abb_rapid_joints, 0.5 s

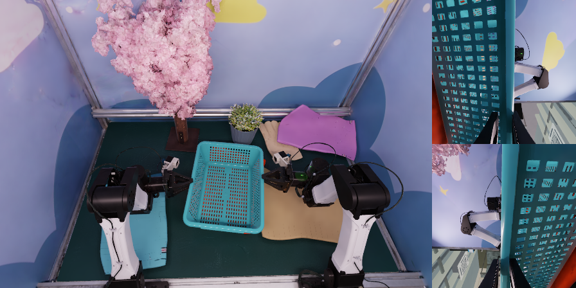R joints 2 117 41 77 -84 88, 338 -125 127, 7 100 0, 3 -1 -100, 15. L joints 1 119 38 85 87 -93, 328 145 120, 7 -100 0, 0 0 100, 17. Camera -125 78 885, 64 -3 -77, -3 -100 2
T_ROB_R: MoveAbsJ [1.8,116.5,40.9,77.4,-84.3,87.7], vmax, fine, tool0;
T_ROB_R: g_MoveTo 14.7;
T_ROB_L: MoveAbsJ [1.2,118.8,37.8,85.4,87.1,-93.5], vmax, fine, tool0;
T_ROB_L: g_MoveTo 16.9;

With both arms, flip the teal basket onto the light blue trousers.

T_ROB_R: MoveAbsJ [2.2,118.9,41.1,78.0,-85.9,89.0], vmax, fine, tool0;
T_ROB_R: g_MoveTo 0.0;
T_ROB_L: MoveAbsJ [0.4,119.0,38.2,82.8,86.9,-92.7], vmax, fine, tool0;
T_ROB_L: g_MoveTo 0.0;
